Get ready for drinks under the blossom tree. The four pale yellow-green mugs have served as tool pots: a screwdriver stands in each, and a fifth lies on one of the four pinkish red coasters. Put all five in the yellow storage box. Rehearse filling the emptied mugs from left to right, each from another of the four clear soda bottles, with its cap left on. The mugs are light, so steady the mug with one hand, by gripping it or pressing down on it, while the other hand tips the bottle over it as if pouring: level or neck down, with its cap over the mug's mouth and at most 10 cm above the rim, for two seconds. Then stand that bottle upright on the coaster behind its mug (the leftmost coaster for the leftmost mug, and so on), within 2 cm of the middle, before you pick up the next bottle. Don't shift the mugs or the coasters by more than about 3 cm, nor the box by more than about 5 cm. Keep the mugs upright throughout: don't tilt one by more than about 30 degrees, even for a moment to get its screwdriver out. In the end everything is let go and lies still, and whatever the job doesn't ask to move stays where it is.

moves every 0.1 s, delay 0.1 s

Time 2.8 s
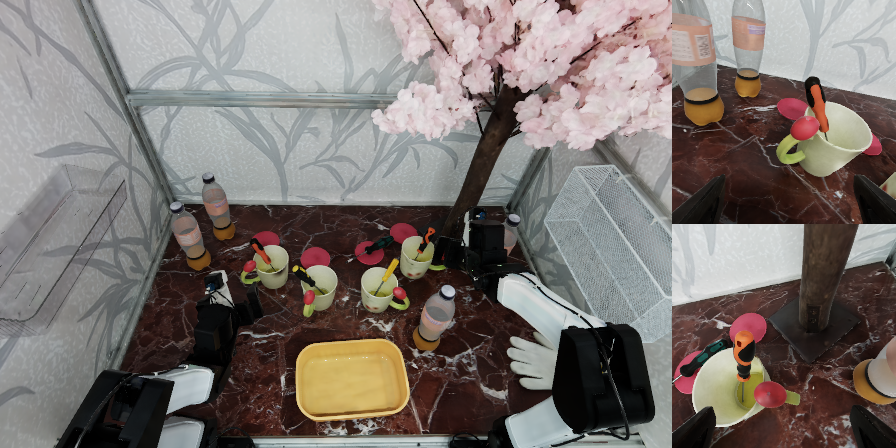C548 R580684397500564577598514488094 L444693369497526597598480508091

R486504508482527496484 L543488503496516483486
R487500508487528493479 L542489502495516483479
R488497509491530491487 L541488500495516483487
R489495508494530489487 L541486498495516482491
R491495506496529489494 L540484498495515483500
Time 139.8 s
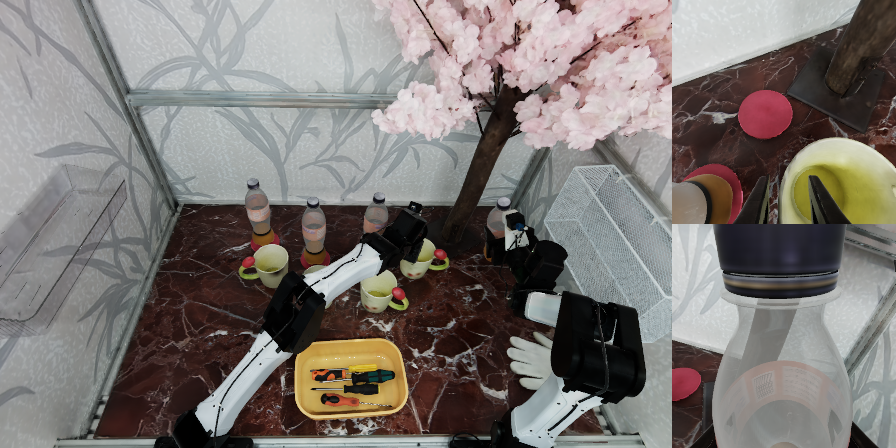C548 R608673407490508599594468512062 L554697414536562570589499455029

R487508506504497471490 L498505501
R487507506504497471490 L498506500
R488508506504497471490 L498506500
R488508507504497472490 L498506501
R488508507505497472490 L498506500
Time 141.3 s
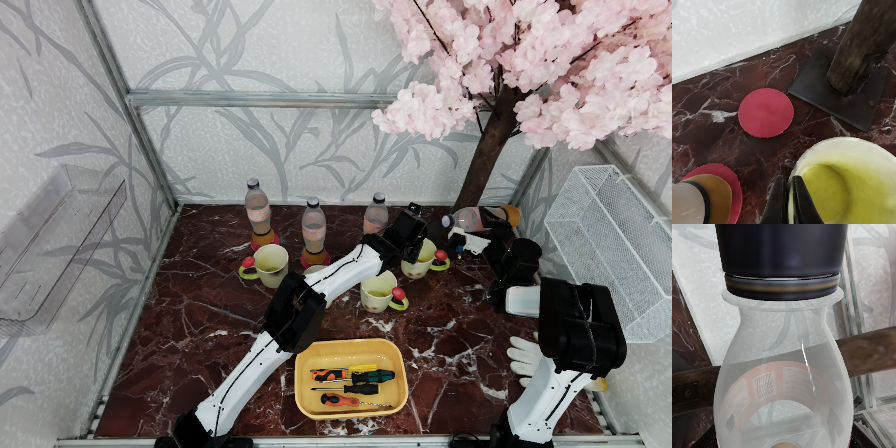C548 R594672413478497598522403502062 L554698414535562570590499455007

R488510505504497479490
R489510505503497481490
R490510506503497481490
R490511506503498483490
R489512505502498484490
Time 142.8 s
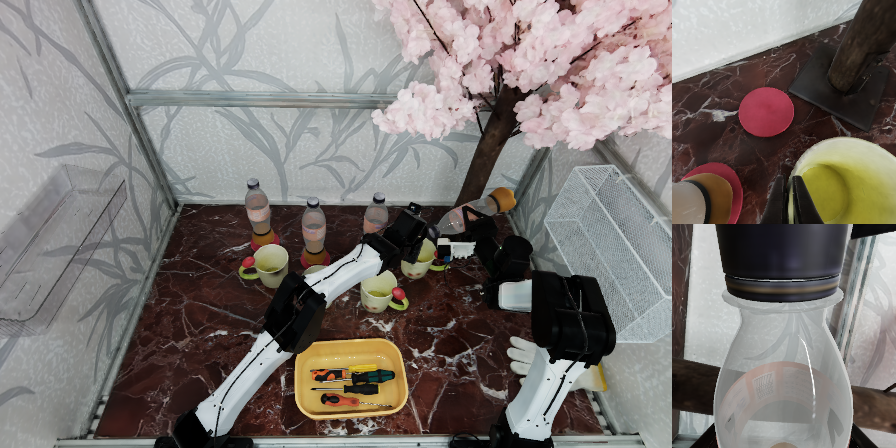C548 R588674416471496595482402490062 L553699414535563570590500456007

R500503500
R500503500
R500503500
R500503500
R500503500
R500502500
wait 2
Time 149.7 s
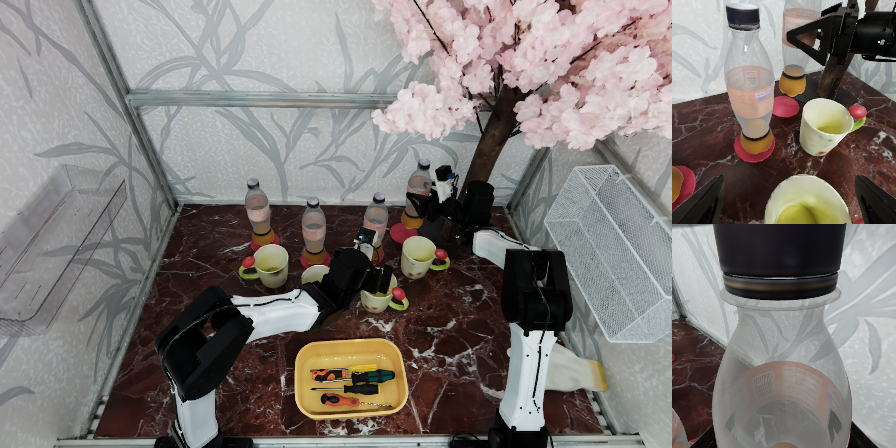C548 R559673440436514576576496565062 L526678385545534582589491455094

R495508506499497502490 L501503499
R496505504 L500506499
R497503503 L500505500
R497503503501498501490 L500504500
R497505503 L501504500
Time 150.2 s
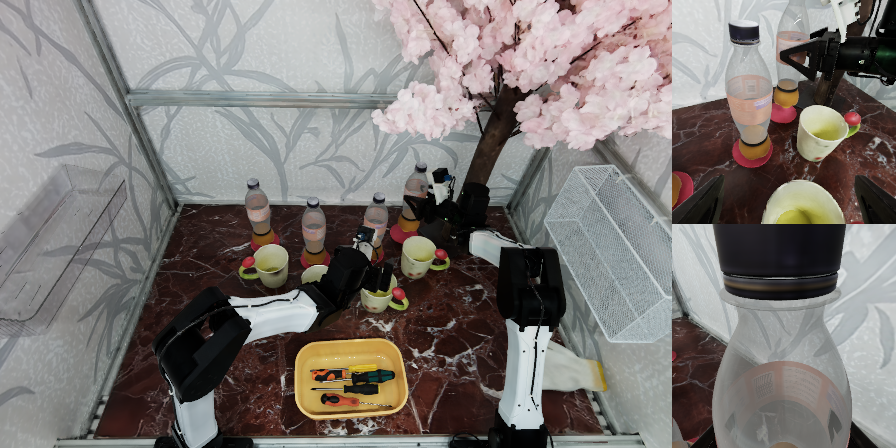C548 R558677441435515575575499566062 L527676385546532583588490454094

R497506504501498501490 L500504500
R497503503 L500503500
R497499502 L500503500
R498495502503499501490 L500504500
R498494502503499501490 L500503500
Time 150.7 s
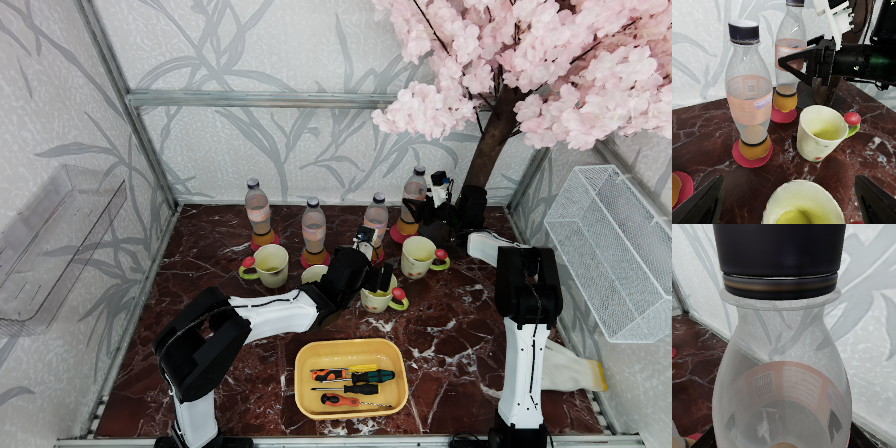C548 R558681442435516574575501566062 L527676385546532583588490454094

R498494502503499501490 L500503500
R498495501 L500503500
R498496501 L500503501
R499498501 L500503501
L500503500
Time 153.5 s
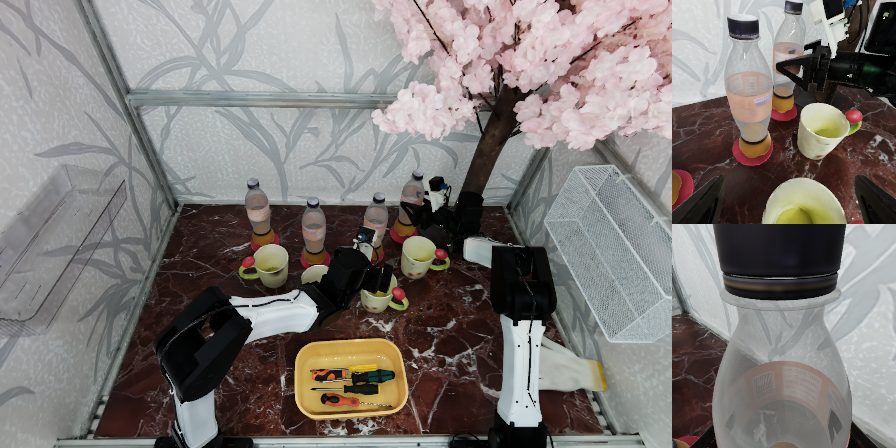C548 R557685442434513574574499567063 L526677385546533582589491454094

R501503499499500500529
R501503499
R501504500
R501503500
R501503500
R504499496
R507496492
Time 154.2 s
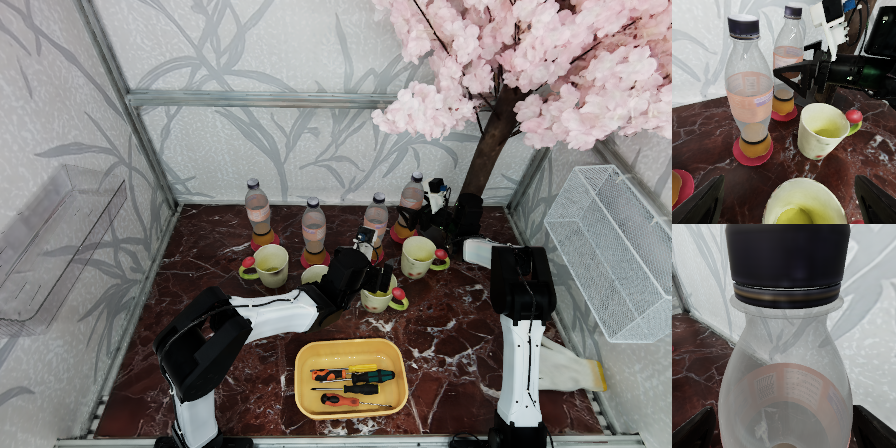C548 R557686442433513574574499567094 L526677385546533583589491455094

R513489485
R519476480
R522459476503500499500
R521445474506500499500
R517441472507499499500
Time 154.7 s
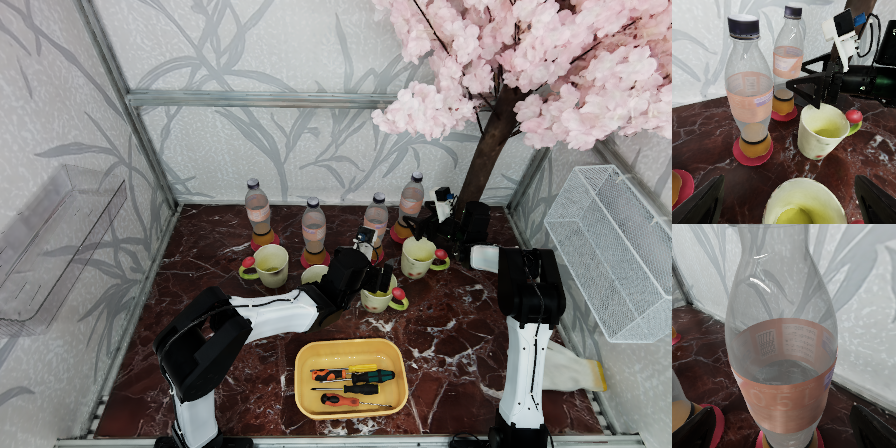C548 R563689436434518573575504566094 L526677385546533583589491455094

R513448469506499499500
R510456468504498498500
R508461468502499498500
R505464472503499498500
R503467476503499498500
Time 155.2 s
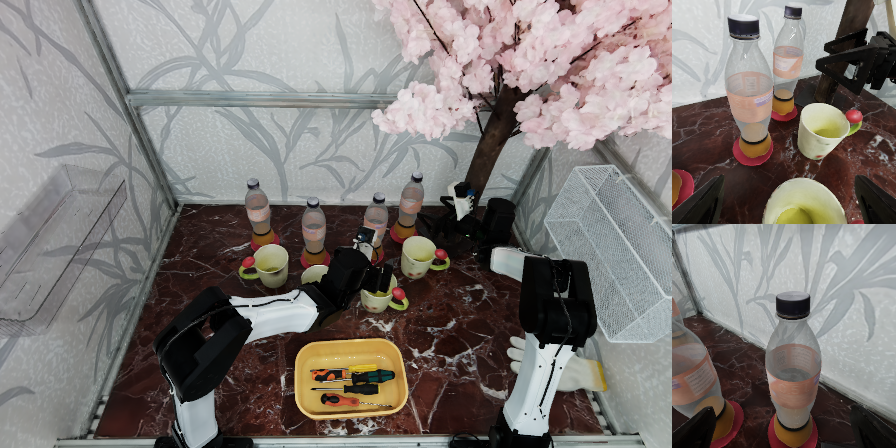C548 R568675425434515573575503567094 L526677385546533583589491455094

R501475484503499498500
R501483490
R501487494
R501488495
R502486495
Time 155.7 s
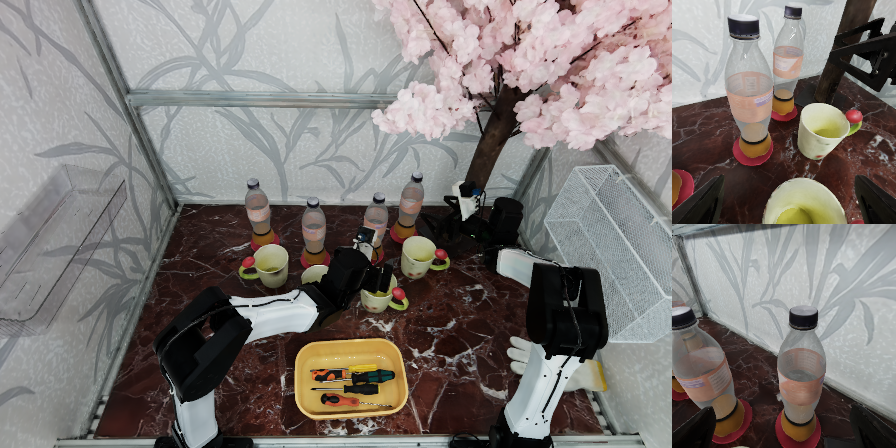C548 R568671421433515573574503567094 L526677385546533583589491455094

R502486495503500499500
R501486496503500499500
R500489497
R500494499
hold
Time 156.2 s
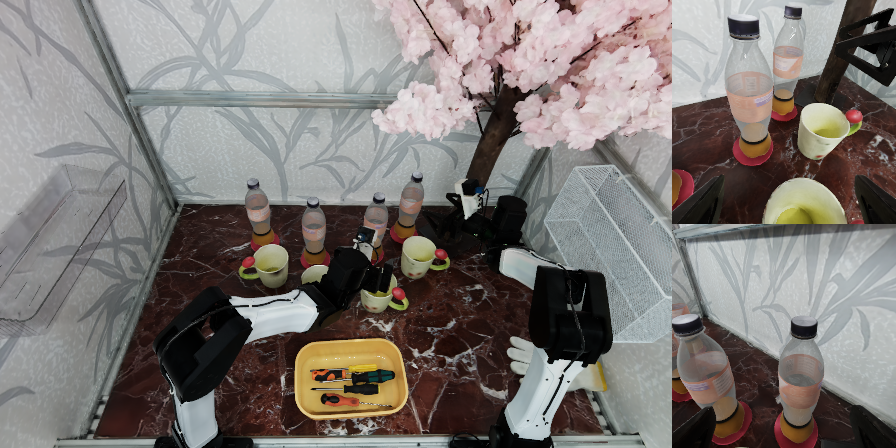C548 R569668420433514573574500567094 L526677385546533583589491455094

hold
hold
hold
hold
hold
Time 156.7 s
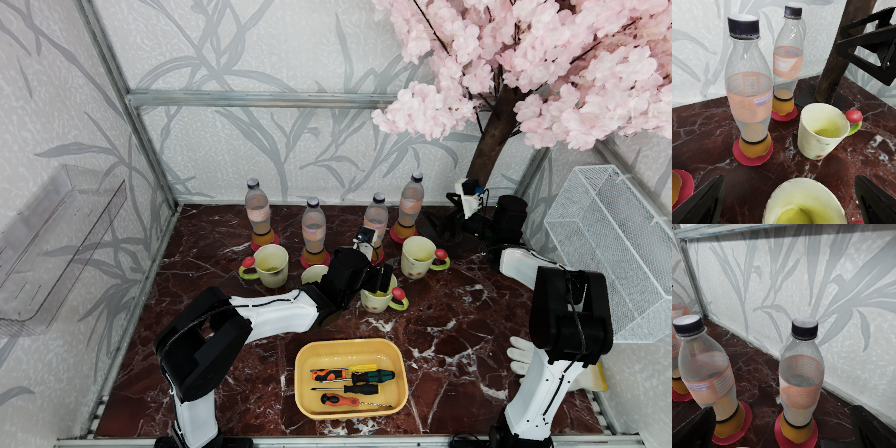C548 R569668420433514573574500567094 L526677385546533583589491455094

hold
hold
hold
hold
hold
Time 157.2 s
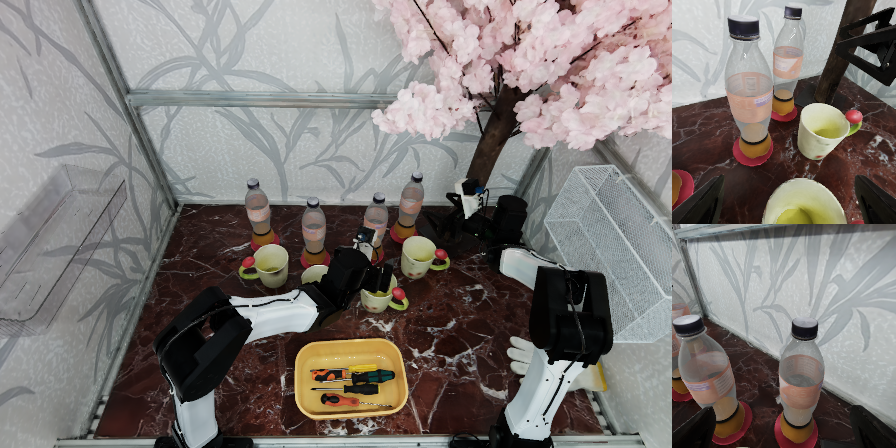C548 R569668420433514573574500567094 L526677385546533583589491455094

hold
hold
hold
hold
hold
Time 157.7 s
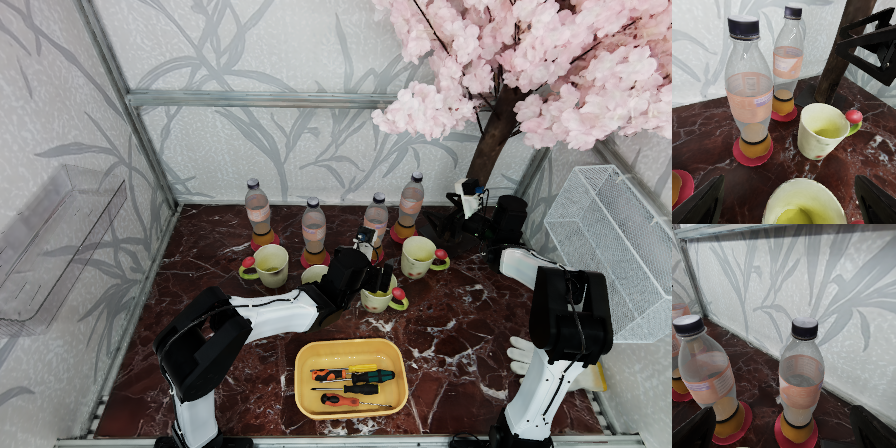C548 R569668420433514573574500567094 L526677385546533583589491455094

done
